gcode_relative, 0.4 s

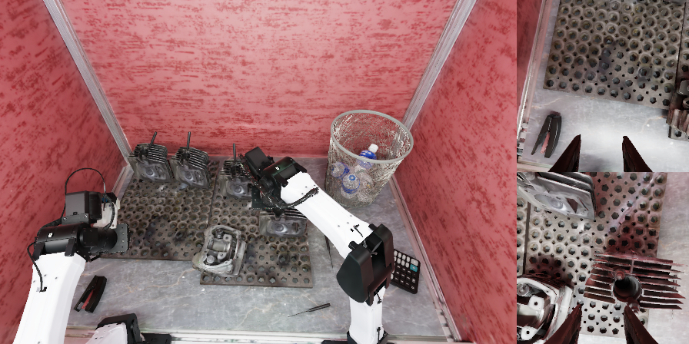R 350 -54 209, 39 3 -92, 10 -99 2, 36. L 218 344 206, 48 8 -87, 16 -99 0, 36. Camera -134 -41 882, 67 2 -74, 3 -100 0

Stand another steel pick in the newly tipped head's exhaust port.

T1 G91 G1 X0.5 Y0.0 Z-0.4 A0.0 B0.0 C0.0 S35.9
T2 G91 G1 X0.0 Y0.0 Z0.0 A0.0 B0.0 C0.0 S36.3
